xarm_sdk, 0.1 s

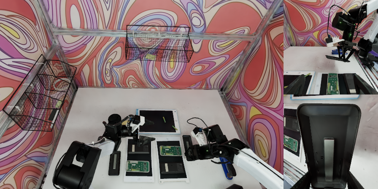R 204 -169 109, 22 43 -87, 17 -90 -41, 58. L 279 35 215, -2 -100 -1, -100 2 1, 79. Camera -87 114 894, 66 -4 -75, -3 -100 3
right.set_servo_cartesian([203.6, -169.2, 108.6, -155.1, -15.7, 3.4])
right.set_gripper_position(545)
left.set_servo_cartesian([278.6, 35.5, 214.9, 119.3, -89.3, -30.2])
left.set_gripper_position(744)

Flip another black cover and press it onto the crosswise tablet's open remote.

right.set_servo_cartesian([230.2, -125.4, 153.1, -137.9, -34.1, 9.7])
right.set_gripper_position(161)
left.set_servo_cartesian([278.6, 35.4, 215.0, 119.4, -89.3, -30.3])
left.set_gripper_position(748)
